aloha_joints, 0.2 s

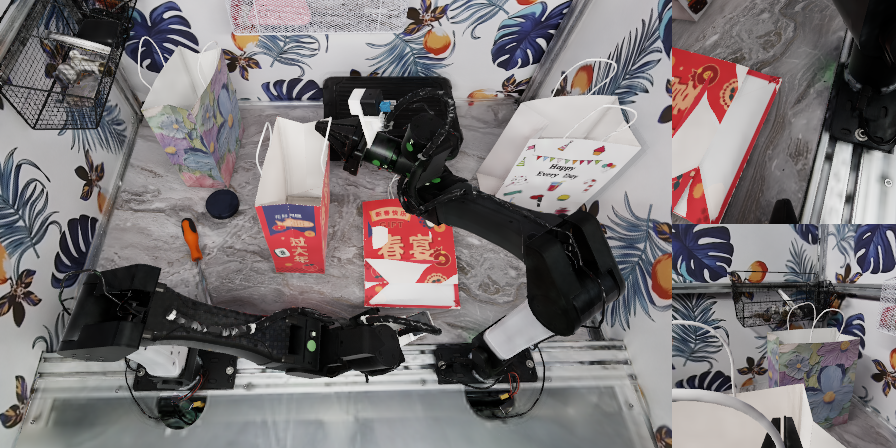R joints 31 90 57 41 -36 5, 352 17 326, 39 91 12, 92 -39 0, 3. L joints -94 90 52 -4 -23 -7, 43 -119 118, 35 -69 -63, -93 -32 -17, 0. Camera -138 4 837, 50 -1 -87, -2 -100 0
[-1.637, 1.576, 0.907, -0.074, -0.402, -0.123, 0.00, 0.536, 1.567, 0.997, 0.721, -0.627, 0.084, 0.03]

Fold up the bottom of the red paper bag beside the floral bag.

[-1.637, 1.576, 0.907, -0.074, -0.402, -0.123, 0.00, 0.522, 1.449, 1.214, 0.268, -0.510, 0.086, 0.00]
